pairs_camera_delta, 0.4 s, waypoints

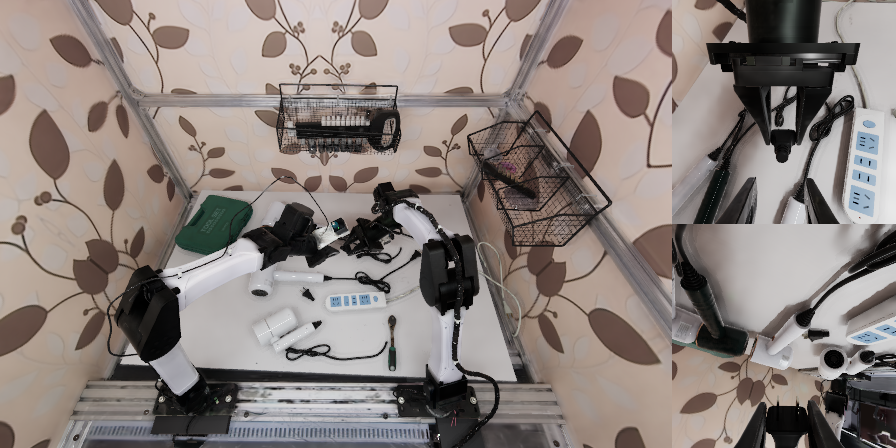R 42 73 886, -69 53 50, 34 84 -42, 27. L -9 65 831, 65 11 75, 35 84 -42, 33. Camera 878, -1 -63 -78

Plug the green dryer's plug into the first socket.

R: grip=-11 | L: position x=+25 y=+6 z=+27 rotation rx=+0.6 ry=+1.7 rz=-0.9 grip=-1
